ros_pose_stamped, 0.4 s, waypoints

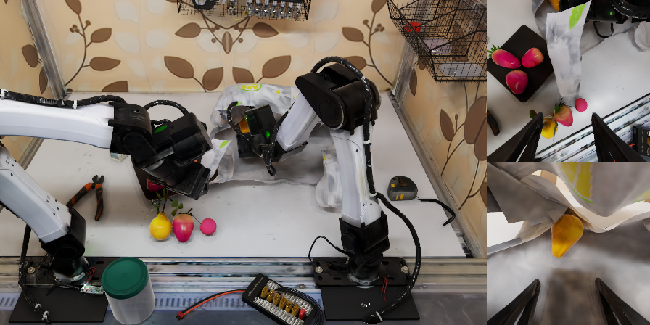R 418 -92 34, 83 14 -54, 17 -99 1, 74. L 134 58 140, 50 -24 -83, -45 -89 -1, 65. Camera -521 -55 756, 76 0 -65, 0 -100 0
right_pose: {position: {x: 0.4179, y: -0.0919, z: 0.0344}, orientation: {x: -0.874, y: -0.078, z: -0.479, w: 0.036}}
right_gripper: {position: 0.0741}
left_pose: {position: {x: 0.1340, y: 0.0577, z: 0.1402}, orientation: {x: 0.930, y: -0.225, z: 0.283, w: 0.063}}
left_gripper: {position: 0.0648}

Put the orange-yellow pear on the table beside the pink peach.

right_pose: {position: {x: 0.4259, y: -0.0874, z: 0.0418}, orientation: {x: -0.870, y: -0.076, z: -0.486, w: 0.042}}
right_gripper: {position: 0.0751}
left_pose: {position: {x: 0.1342, y: 0.0549, z: 0.1464}, orientation: {x: 0.928, y: -0.228, z: 0.288, w: 0.064}}
left_gripper: {position: 0.0646}
